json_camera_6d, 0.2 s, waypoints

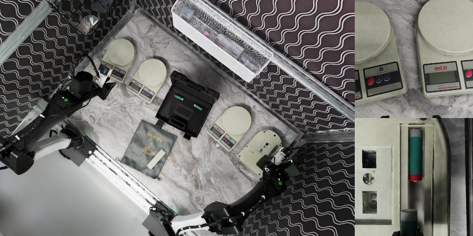R 434 205 1014, 26 -18 95, 74 66 -8, 13. L -309 -167 973, 44 -45 78, 78 62 -8, 35. Camera 1096, 0 -13 -99
{"right": {"position": [0.434, 0.205, 1.014], "rotation": [0.614, -0.726, -0.310, 0.745, 0.663, -0.079], "gripper": 0.013}, "left": {"position": [-0.309, -0.167, 0.973], "rotation": [0.448, -0.641, -0.624, 0.778, 0.623, -0.081], "gripper": 0.035}}

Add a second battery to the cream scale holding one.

{"right": {"position": [0.438, 0.197, 1.001], "rotation": [0.600, -0.720, -0.349, 0.744, 0.662, -0.087], "gripper": 0.006}, "left": {"position": [-0.309, -0.167, 0.973], "rotation": [0.448, -0.640, -0.624, 0.778, 0.623, -0.081], "gripper": 0.035}}
